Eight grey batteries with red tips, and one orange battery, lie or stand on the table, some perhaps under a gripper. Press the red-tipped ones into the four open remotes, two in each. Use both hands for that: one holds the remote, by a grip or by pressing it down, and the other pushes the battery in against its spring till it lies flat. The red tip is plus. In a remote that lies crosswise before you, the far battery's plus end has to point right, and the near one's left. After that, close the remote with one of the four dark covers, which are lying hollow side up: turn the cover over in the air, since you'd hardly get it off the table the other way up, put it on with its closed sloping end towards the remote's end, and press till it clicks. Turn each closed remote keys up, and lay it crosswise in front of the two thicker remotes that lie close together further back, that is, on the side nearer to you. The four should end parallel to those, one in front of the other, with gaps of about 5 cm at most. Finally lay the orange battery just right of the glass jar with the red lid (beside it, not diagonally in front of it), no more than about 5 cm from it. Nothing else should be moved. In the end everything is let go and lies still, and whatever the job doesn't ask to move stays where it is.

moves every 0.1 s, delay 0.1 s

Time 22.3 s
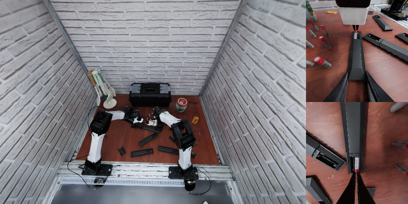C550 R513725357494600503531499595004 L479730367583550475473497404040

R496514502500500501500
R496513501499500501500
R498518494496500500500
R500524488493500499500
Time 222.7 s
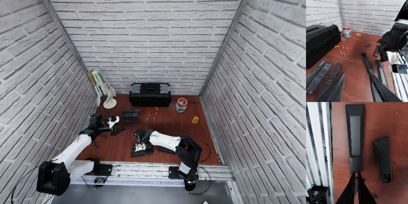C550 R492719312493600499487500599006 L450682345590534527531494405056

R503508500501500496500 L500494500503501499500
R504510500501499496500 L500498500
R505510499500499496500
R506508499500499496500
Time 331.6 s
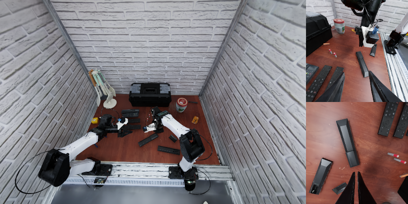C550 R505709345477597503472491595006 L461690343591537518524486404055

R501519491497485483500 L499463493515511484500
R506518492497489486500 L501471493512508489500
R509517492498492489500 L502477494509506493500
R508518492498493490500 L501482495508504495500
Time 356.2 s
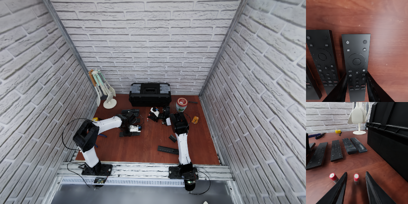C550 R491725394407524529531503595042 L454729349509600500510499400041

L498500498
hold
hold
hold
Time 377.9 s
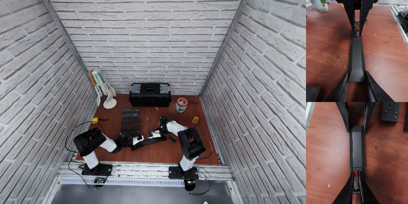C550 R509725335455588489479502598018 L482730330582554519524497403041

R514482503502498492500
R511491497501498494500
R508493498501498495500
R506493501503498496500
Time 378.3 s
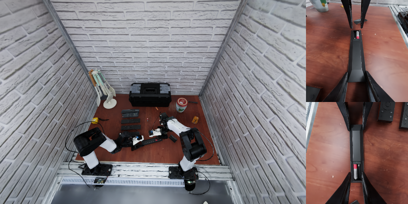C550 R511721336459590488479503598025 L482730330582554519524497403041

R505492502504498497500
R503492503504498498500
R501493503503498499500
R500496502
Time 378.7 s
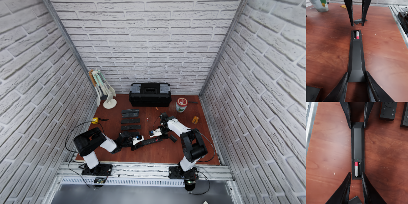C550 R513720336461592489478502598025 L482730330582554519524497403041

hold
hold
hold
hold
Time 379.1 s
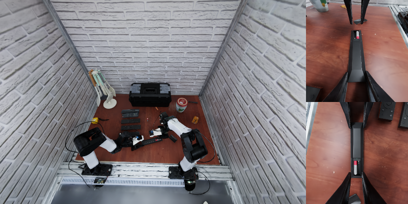C550 R513719336462592490477501597025 L482730330582554519524497403041

R500496500500501500508
R500492500500501500508
R497487506502499498505
R493484513504496495500
R488488523506493490500
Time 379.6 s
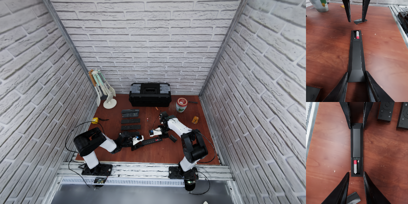C550 R513717338463592491477500597033 L482730330582554519524497403041

R485496528507490485500
R486506530506488481500
R489511530506488479500
R490510531508488478500
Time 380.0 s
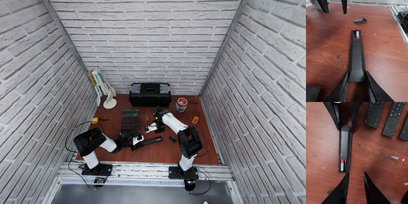C550 R506712348474597497466493594033 L482730330582554519524497403041

R490508533509488478500
R490508533509487478500
R491508534509487477500
R491509534508487477500
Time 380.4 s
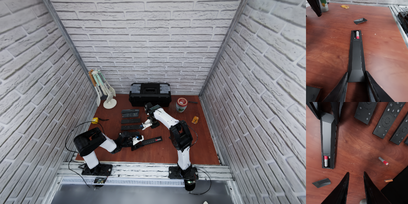C550 R500712359492599507453490588033 L482730330582554519524497403041

R491509533508487476500
R492509533508487476500
R493509531508487477500
R499510520505490481500
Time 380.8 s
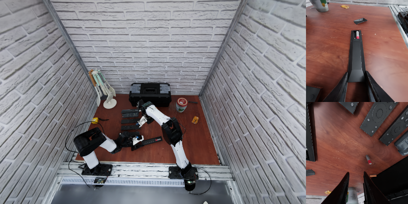C550 R493711371508598518440490580033 L482730330582554519524497403041

R500510517504492483500
R500510515503492484500
R497510517504493485500
R497513513503493486500
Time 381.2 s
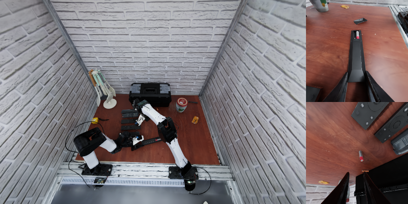C550 R491711378518595526433493574033 L482730330582554519524497403041

R500516508501495488500
R501518506501496490500
R501519505500497491500
R500519505500497492500
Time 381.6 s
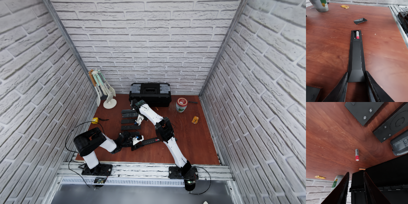C550 R490712381524592530429496570033 L482730330582554519524497403041

R498518504500497494500
R499519502500498495500
R499519501500499496500
R499519501500499496500
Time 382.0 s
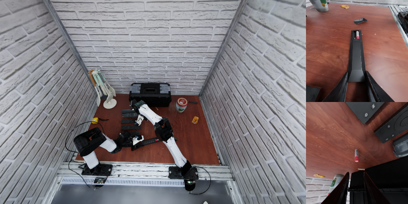C550 R490713383526591531428497569033 L482730330582554519524497403041

R500519500499499496500
R500518500499499496500
R500518500499499496500
R500518500499499496500
R500518499499499496500
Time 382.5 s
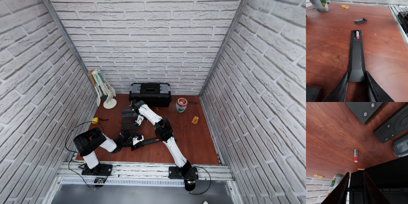C550 R490714383526591532428497569033 L482730330582554519524497403041

R500517499499499496500
R500512499
R500504501
hold
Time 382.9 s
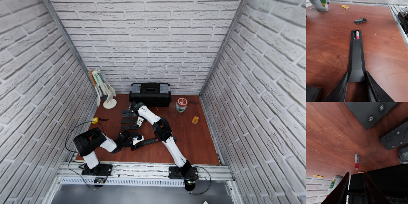C550 R490719382529590531427501568033 L482730330582554519524497403041

R500497501
R500498500
R500498500
R500498500
R500498500
R500498500
R500498500
R500498500
R500498500
R500503500
R499509500
R499512500
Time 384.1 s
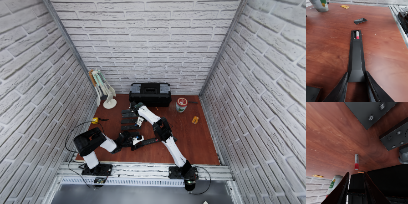C550 R490719383530590531427500568033 L482730330582554519524497403041

R499514500
R498511500
R498510500
R498506501
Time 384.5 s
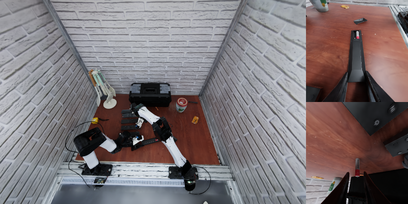C550 R490722382530590531427501568033 L482730330582554519524497403041

R498504500
R498502500
R499502499
R499502499500501501466
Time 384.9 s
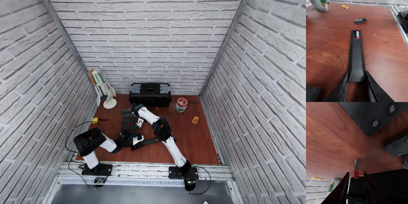C550 R490723383530590531427500568033 L482730330582554519524497403041

R499502499500501501466
R499502499500500501486
R500502499499500500491
R500502499499500500491
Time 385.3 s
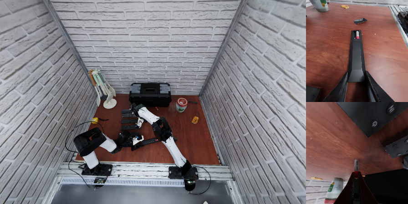C550 R490723383530590532427500568009 L482730330582554519524497403041

R500502499499501501491
R500499499
R500497499
R500488499
R500480499
R503472495498502503491
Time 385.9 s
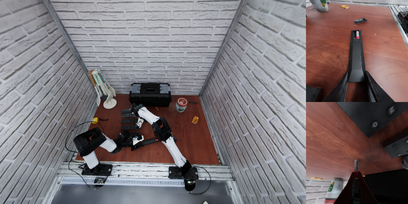C550 R490723383529590532427500568009 L482730330582554519524497403041

R506467492497503506491
R512475482493506511491
R516476477492508517491
R520479474491510521491
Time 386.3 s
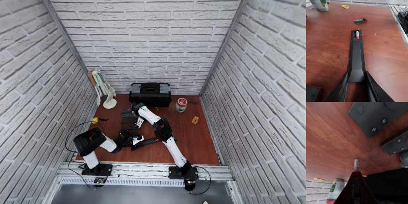C550 R492719377525594523429502570009 L482730330582554519524497403041

R516483478493512524491
R510487480493512526491
R505490480493511526491
R504490480493511527491
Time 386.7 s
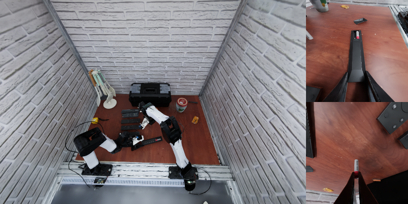C550 R500718369512599511437499578009 L482730330582554519524497403041

R504488480493511527491
R505487480493511527491
R504487481494511527491
R504487481493510527491
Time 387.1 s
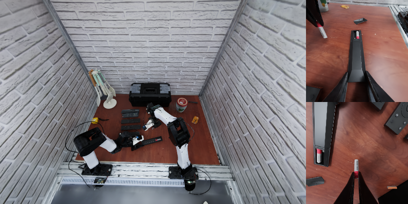C550 R506719359489599499449496586009 L482730330582554519524497403041

R504488480493510527491
R504487481493510527491
R504487479493510527491
R503486480493510528491
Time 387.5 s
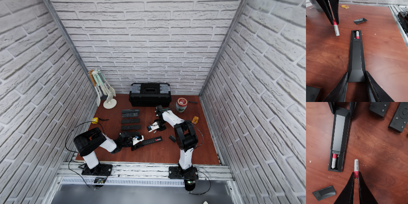C550 R511720351471595491459496591009 L482730330582554519524497403041

R504486480493509528491
R499486489497506521491
R498486490498504520491
R497486492499504519491
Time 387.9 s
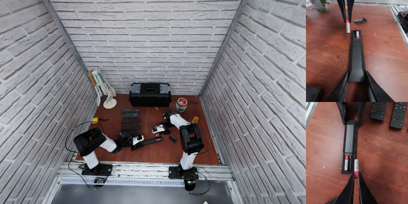C550 R516720344452587487471499596009 L482730330582554519524497403041

R500487489498504519491
R500487495500503514491
R497490498501501512491
R495492500502501510491
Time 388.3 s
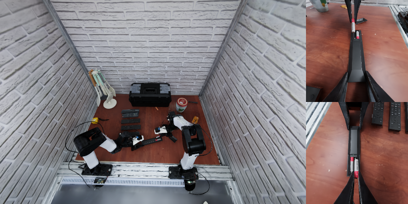C550 R517721340441580485476500597009 L482730330582554519524497403041

R497495500502501509491
R498497500502501508491
R498496502502501507491
R497497503502501506491
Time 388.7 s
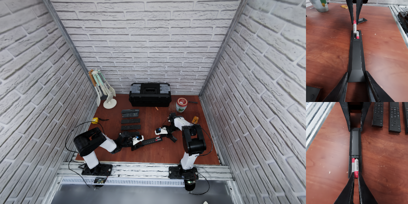C550 R517722339438577485477500597009 L482730330582554519524497403041

R497499504502500505491
R497499504502500505491
R498497504501500504491
R498497503500501504491
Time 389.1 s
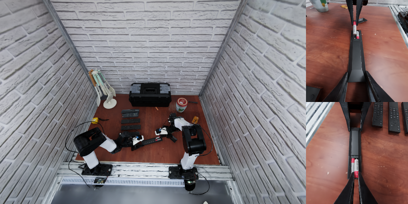C550 R517723339437576486476498597009 L482730330582554519524497403041

R498497502500501504491
R498497502500501504491
R498496502499501504491
R498496502499500503491
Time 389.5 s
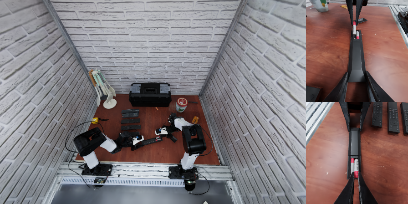C550 R517723339436576487477497597009 L482730330582554519524497403041

R498497501
R498497501
R499497501
R500497501
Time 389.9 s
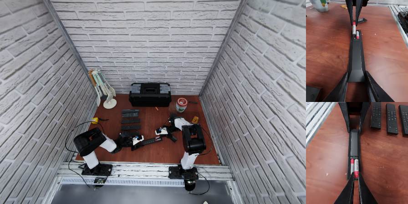C550 R516722339434574486477498597009 L482730330582554519524497403041

hold
hold
hold
hold
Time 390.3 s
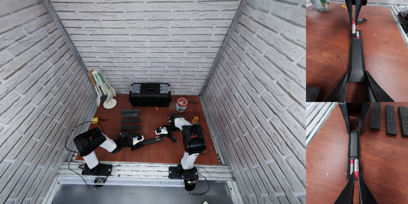C550 R516722340434574486477498597009 L482730330582554519524497403041

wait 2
R505501502502501499491
R510502504502501498491
R509502504
R506502502
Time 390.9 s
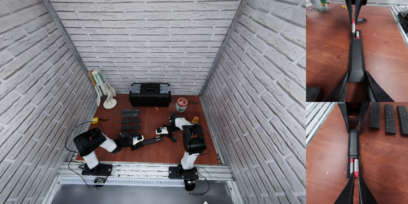C550 R518722340434574487478497597009 L482730330582554519524497403041

R503502500
R502502499
R502502500
R502502500
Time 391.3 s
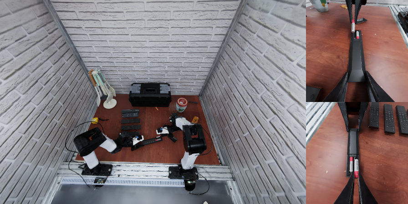C550 R518722340434574488478496597009 L482730330582554519524497403041

R501507498498500498491
R500512496496500498491
R500513495495500498491
R500513495495500499491
R500509497497500499491
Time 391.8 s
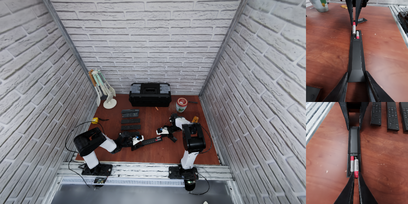C550 R519724340435574485478500598009 L482730330582554519524497403041

R500506498
R500504498499500499514
R500503499499500499511
R500503499499500499509
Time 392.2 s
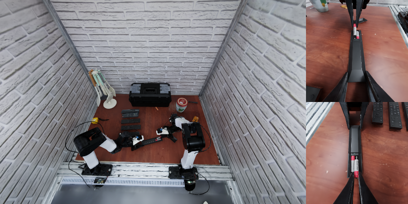C550 R519725339435574484478501597015 L482730330582554519524497403041

R500503499
R500503499
R500502499
R502497501502500493500
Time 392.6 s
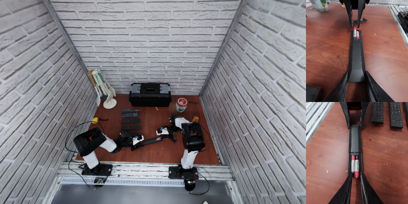C550 R519725339435574484478502597020 L482730330582554519524497403041

R504491502504500486500
R506490503506500480500
R508488505508501477500
R511492505507502475500
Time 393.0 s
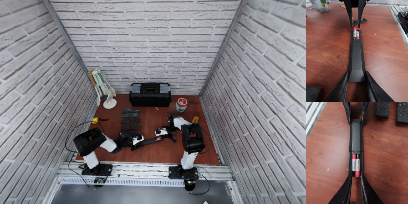C550 R519725339445582485476502597020 L482730330582554519524497403041

R513496504506503474500
R514498504506503473500
R514496505507503473500
R515496506509503474500
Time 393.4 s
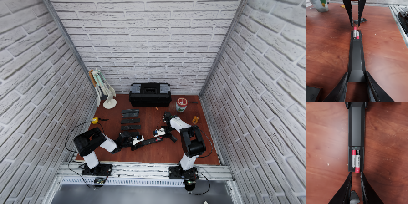C550 R521725339468594489475503597020 L482730330582554519524497403041

R515496507509503474500
R513497506508503481500
R509497506506503489500
R507496506505503495500
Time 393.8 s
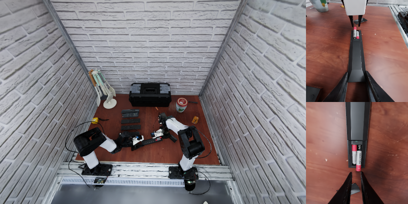C550 R523726340489599494476503597020 L482730330582554519524497403041

R504495505504503497500
R502495504503502499500
R501495504503501500500
R500495503
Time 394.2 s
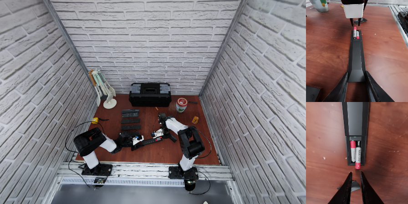C550 R524727340493600495478503597020 L482730330582554519524497403041

R500495503
R500495503
R500496503
R500499502
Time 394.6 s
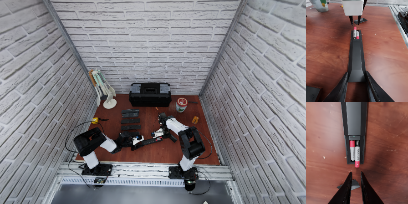C550 R525725341493600497478501598020 L482730330582554519524497403041

hold
hold
R498502500500500500480
R497503500500500500480
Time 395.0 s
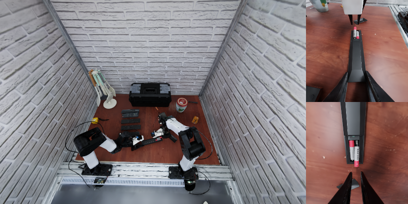C550 R524725341492600498478501598013 L482730330582554519524497403041

R498504499500500500493
R497504499
R493505496
R488505494
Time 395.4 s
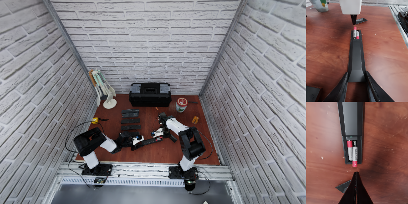C550 R524725342492600499479499598000 L482730330582554519524497403041

R485505493
R485505493
R486505494
R487506495
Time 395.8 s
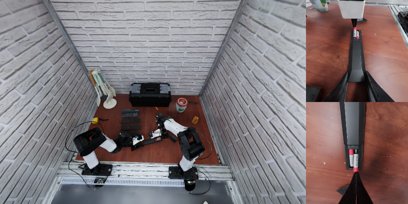C550 R520725340492600499477499597000 L482730330582554519524497403041

R489507497
R492509498
R503508501
R512506504
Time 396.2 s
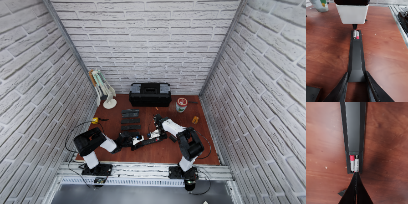C550 R517726339491600499478499597000 L482730330582554519524497403041

R512500503
R510494501
R493492494498498499514
R480491491498498499507
